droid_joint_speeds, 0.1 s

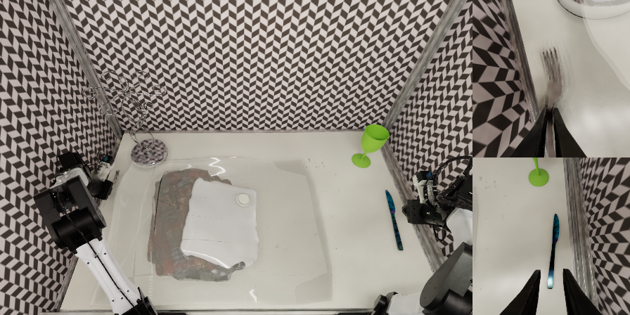R joints -37 79 53 -35 -17 -30, 293 -463 122, 54 -4 -84, -5 -100 2, 34. L joints 34 125 88 -29 13 48, 437 549 19, 45 2 -89, -25 -96 -15, 8. Camera -109 67 878, 63 0 -78, 0 -100 0

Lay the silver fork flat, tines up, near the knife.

[0.00, 0.00, 0.00, 0.00, 0.00, 0.00, 0.64, 0.00, 0.00, 0.01, -0.02, 0.00, -0.01, 1.00]
